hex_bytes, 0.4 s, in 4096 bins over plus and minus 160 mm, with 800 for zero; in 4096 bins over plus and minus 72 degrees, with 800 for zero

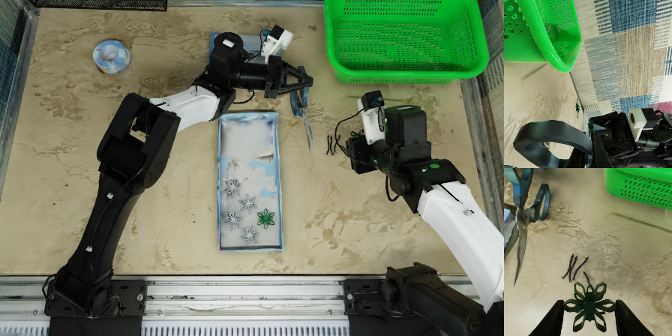R 240 762 309, -15 80 58, 97 0 25, 46. L 128 748 444, 100 3 -8, 1 -98 -22, 8. Camera 870, 1 95 31, 100 -1 0

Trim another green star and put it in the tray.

73E43B74C9737EF5B388E800800800800800800FFF
